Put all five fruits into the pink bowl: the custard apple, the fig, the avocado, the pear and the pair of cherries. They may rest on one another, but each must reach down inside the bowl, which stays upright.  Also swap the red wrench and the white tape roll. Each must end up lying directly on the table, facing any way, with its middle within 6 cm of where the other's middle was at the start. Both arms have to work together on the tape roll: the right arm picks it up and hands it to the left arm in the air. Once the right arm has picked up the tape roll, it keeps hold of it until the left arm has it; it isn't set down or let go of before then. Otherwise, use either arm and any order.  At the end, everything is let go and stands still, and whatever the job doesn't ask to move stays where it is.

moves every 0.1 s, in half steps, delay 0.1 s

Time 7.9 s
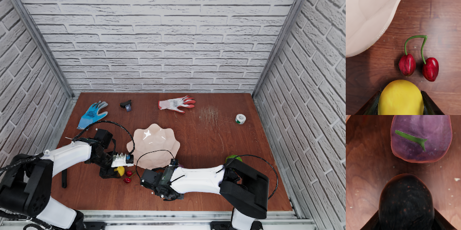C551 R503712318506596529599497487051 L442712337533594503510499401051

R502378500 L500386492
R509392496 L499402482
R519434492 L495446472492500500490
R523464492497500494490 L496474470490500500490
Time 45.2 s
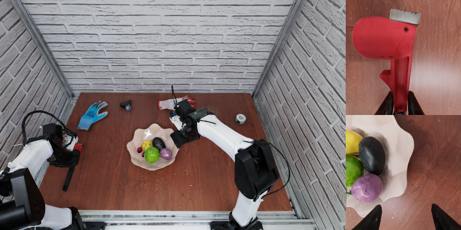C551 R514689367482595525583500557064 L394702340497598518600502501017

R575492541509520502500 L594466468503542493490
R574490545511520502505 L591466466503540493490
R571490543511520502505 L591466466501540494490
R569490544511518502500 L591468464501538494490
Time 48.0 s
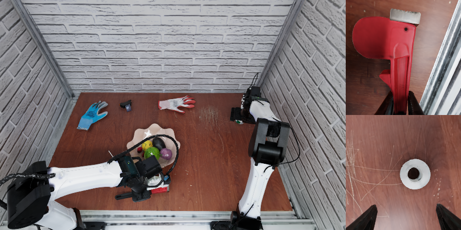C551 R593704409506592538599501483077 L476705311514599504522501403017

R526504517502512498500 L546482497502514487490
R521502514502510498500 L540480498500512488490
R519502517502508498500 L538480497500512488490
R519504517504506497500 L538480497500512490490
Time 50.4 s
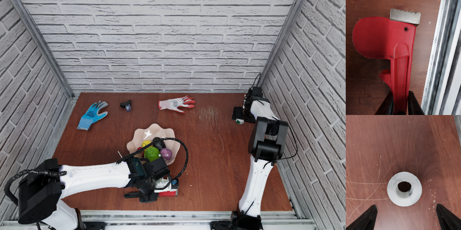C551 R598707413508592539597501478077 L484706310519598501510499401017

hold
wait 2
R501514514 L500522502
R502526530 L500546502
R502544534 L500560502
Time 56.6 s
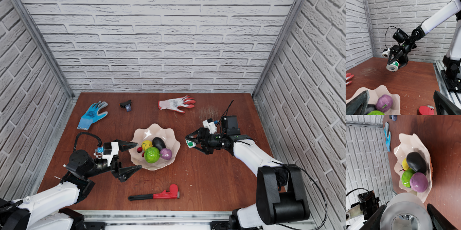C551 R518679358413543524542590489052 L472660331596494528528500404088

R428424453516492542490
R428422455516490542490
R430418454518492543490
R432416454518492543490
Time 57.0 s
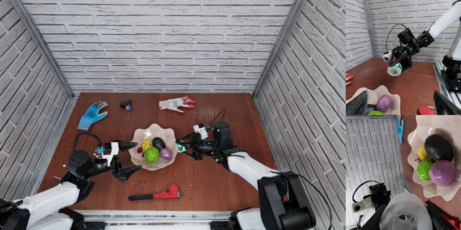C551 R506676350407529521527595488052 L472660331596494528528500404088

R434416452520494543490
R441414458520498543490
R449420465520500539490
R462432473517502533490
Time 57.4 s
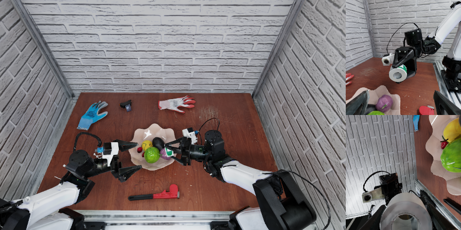C551 R494670342402514516512599490052 L472660331596494528528500404088

R472440479516504530490
R480446481515504528490
R484452483515504524490
R489456484514502520490
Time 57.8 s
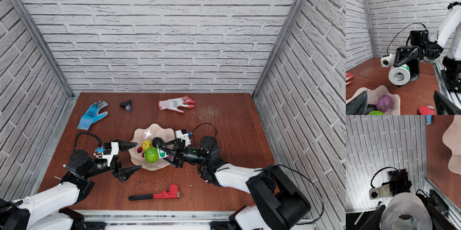C551 R488666339401503515502600490052 L472660331596494528528500404088

R493458483516502517490
R495462483516502517490
R495466483513502516490
R495468483513502516490
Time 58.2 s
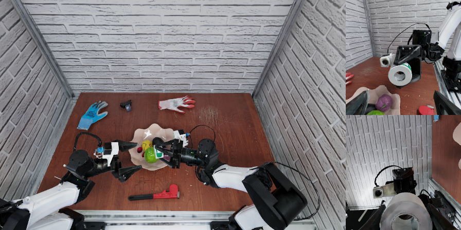C551 R485664337401498515497600491052 L472660331596494528528500404088

R497468484513502514490
R502470487512502512490
R506472489512502510490
R508474490512502510490
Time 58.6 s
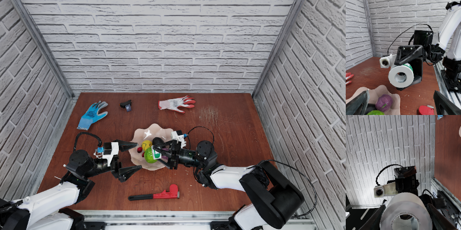C551 R484663336401496515494599492052 L472660331596494528528500404088

R508476490512502510490
R506478491512502508490
R506478491512502508490
R506480491511502506490
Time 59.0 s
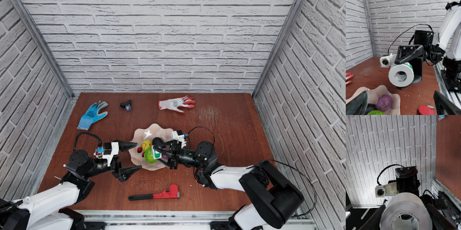C551 R484662336401494515493599492052 L472660331596494528528500404088

R505480493509502506490
R505482495509502504490
R502484498507500503490
R502492498
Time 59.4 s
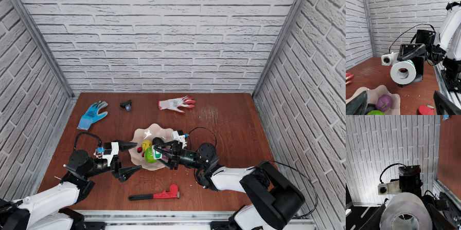C551 R485660335402491516491599496052 L472660331596494528528500404088

hold
hold
hold
hold
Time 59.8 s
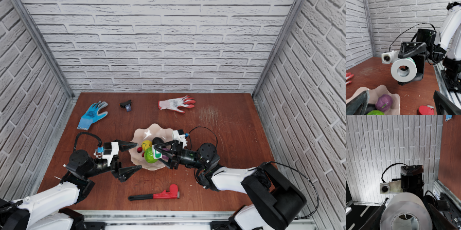C551 R485659335402491516490599497052 L472660331596494528528500404088

L525498503
L551498509
L566498516
L562494525504494499500
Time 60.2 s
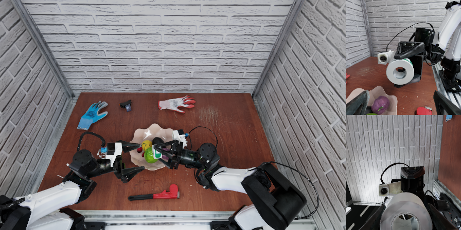C551 R485659335402491516490599498052 L477661330597495526525498403088

L540488527508490498500
L533484524510490498500
L530484521510492498500
L532488518508494498500
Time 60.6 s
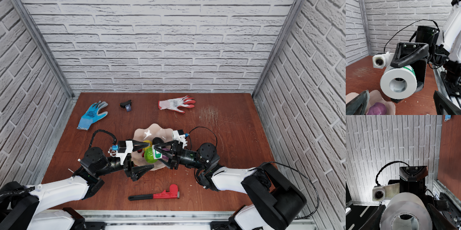C551 R485660335402491516491600497052 L484661333596496527527497404088

L527490515508496498500
L519490515507496497500
L519488513507496497500
L520486510507498497500
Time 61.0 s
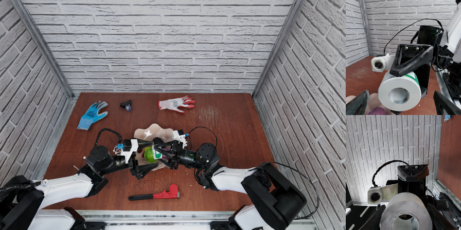C551 R485660335402491516491600497052 L487662334596497528528497404088

L522484510507498497500
L522486510507498497500
L518490509508498498500
L512490508508498498500
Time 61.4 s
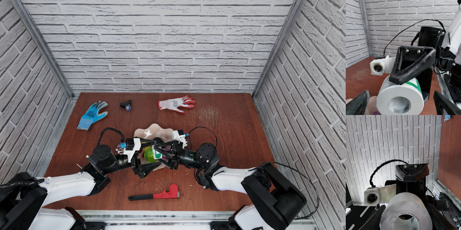C551 R485660335402491516491600497052 L489661335596496528528497404088

L507490507508498498500
L507492505506498499500
L507492505506498499500
L507492505506498499500
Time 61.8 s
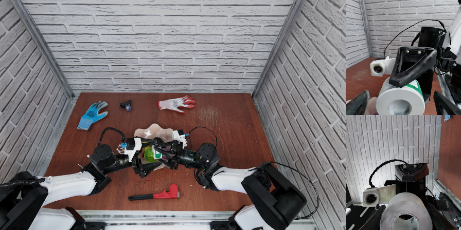C551 R485660335402491516491600497052 L490661335596496528528498404088

L507494503
L505496503
L502498502502500498460
L500498500502500498460
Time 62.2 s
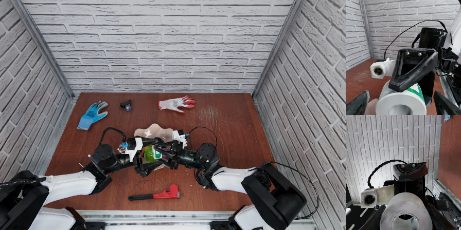C551 R485660335402491516491600497052 L491660336596495529529500404079

L500498500502500498463
L498498500500500500479
L498498500500500500480
L498498500500500500480
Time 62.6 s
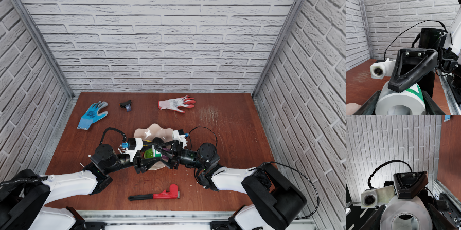C551 R485660335402491516491600497052 L491660336596495528528500404053

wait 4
R500500500500500502522
R500500500500500500522
R500500500500500500518
hold
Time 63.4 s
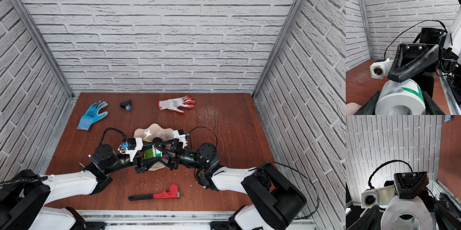C551 R485660335402491516491600497073 L491660336596495528528500404053

hold
hold
hold
hold
R524504497 L478500494493494505490
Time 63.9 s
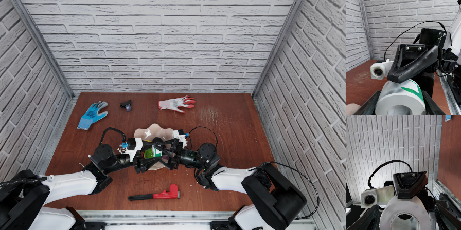C551 R485660335402491516491600497073 L491660336596495528528501404053

R548506493 L453498489486488511490
R558518483506496497500 L429502491478482514490
R554532475511492492500 L416530500468478522490
R533544471519484484500 L417562516459476528490
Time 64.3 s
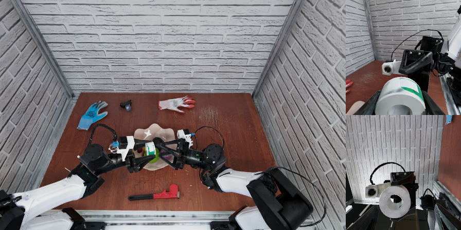C551 R491659335402490516490600500073 L483652334594494534534501406053

R518542468531478480500 L421586523451478532490
R510542468538474476495 L426590526451480530490
R504550467540472474495 L427576524454484527490
R501550471542474474495 L428558520460486524490
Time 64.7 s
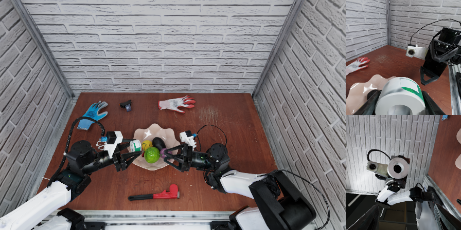C551 R494664331400497506498599513070 L469659339587512548549490414053

R499550474544474473500 L430550517464486523490
R501552473544474473500 L429548514465488521490
R503554473541474472500 L429552510463488521490
R503560471539474470495 L428554506463488521490
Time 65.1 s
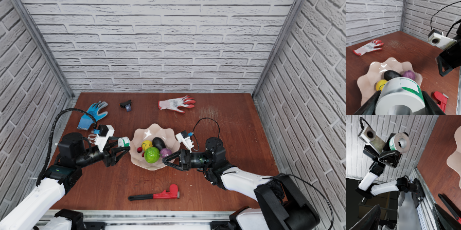C551 R494668328401508495506593535067 L456663345578529556561483423053

R504562469539474470495 L429556503461488520490
R506564466537474470495 L430558497463488519490
R505564460537472470500 L430560495463488517490
R505564460539472470500 L429558491465488517490
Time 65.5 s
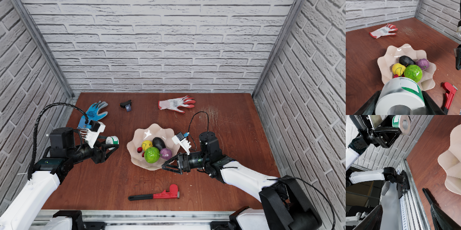C551 R494674326403523487512582556062 L442668348567545559572479434053

R505564462539472468500 L429558491465486517490
R508566466539474468495 L427556490465486519490
R508568468536474467495 L426556488465486519490
R510570468536476467495 L424558486465484519490
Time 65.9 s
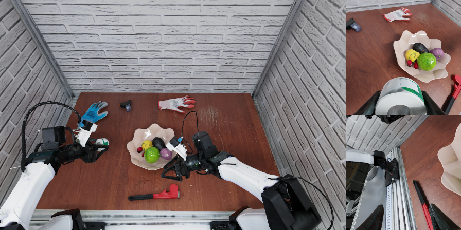C551 R493679322409537482512566574058 L430674349557559558580476445053

R508568470538476466500 L423560482465484519490
R510564469538476466500 L425560480465484519490
R509562474538476466500 L423558480465484519490
R510560476538476466495 L423556480467482519490
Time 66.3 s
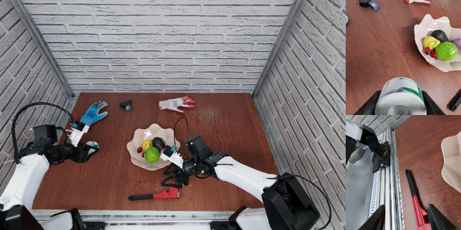C551 R493686318417552481510548587055 L417681348544572554588478458053

R512560477538476466495 L423556480467482519490
R512560477538476466495 L423556480465482517490
R512560479538476466500 L423554480465482517490
R511558482540478466500 L423554480465480517490
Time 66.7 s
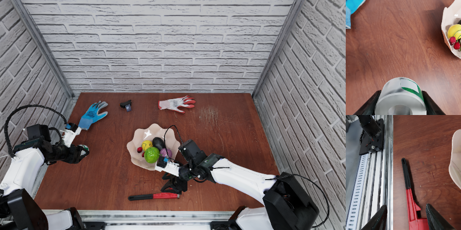C551 R493692314426566484503527596049 L404688347531582548594482471053

R511558484540478466500 L423554478465480517490
R510562486535482469500 L423554478465480517490
R508564488531484470500 L421554479465480517490
R504564491520490476500 L424552478467482517490
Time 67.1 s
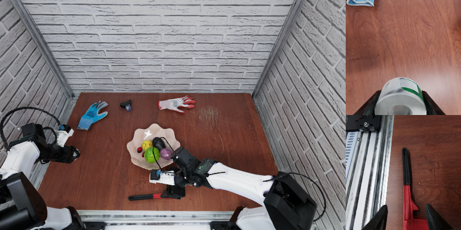C551 R492697312436576490493507600048 L391694346518590539598488484053

R503560493511496484500 L433548478470484514490
R505552495504500489500 L445542480474486511490
R509542494500500490500 L456536482477488508490
R509532492498500492500 L462532485481490506490
